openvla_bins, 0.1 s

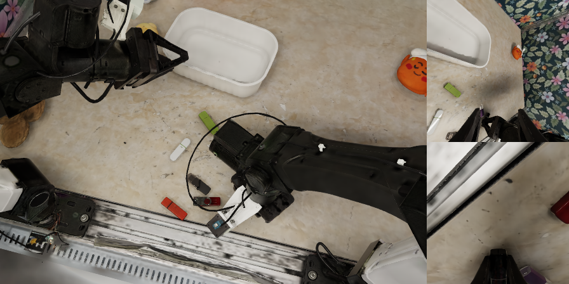R 86 118 735, 0 40 92, -63 -71 31, 16. L -66 -134 610, 79 -13 59, 58 -15 -80, 42. Camera 733, 0 -40 -92

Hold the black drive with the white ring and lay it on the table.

125 123 122 131 125 129 0 128 128 128 128 128 128 116
